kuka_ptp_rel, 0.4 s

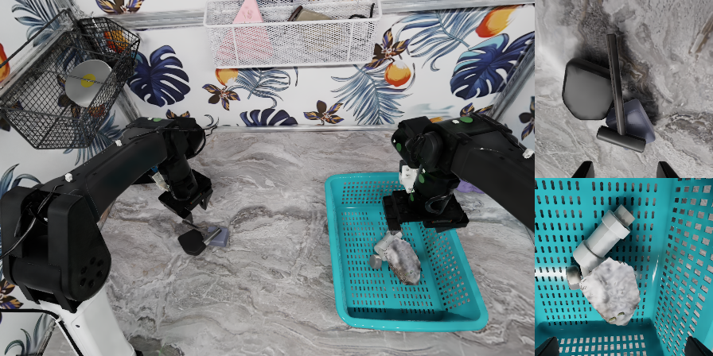R joints 16 101 88 -79 5 14, 304 -227 148, -2 -8 -100, 5 -100 8, 84. L joints -9 111 93 -74 1 -66, 353 249 112, -4 0 -100, 85 -53 -3, 41. Camera 0 -4 692, 61 12 -78, 8 -99 -9

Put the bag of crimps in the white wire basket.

R: PTP_REL {A1 -2.02, A2 -3.48, A3 -12.13, A4 8.93, A5 -5.21, A6 -14.44}
R: GRIP(82.5)
L: PTP_REL {A1 0.29, A2 -1.10, A3 -5.08, A4 4.21, A5 -0.21, A6 -2.60}
L: GRIP(40.4)
